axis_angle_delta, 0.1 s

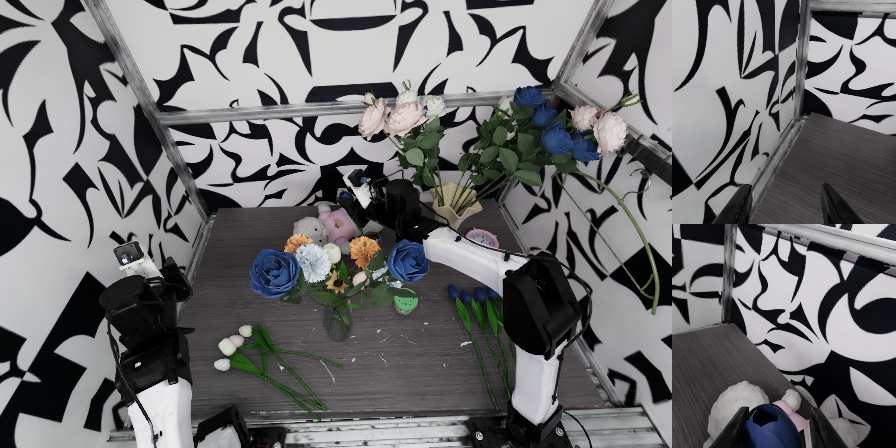R 502 39 292, 72 68 -16, 69 -68 25, 35. L 278 436 325, 88 41 -23, 43 -90 0, 41. Camera -75 68 824, 67 0 -74, -4 -100 -3

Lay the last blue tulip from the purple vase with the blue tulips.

right position: -0.1 0.3 -0.6; rotation: -0.69 0.51 0.52 0.7; gripper: 2.9
left position: 0.0 0.0 0.0; rotation: -0.11 0.90 -0.42 0.1; gripper: 4.0
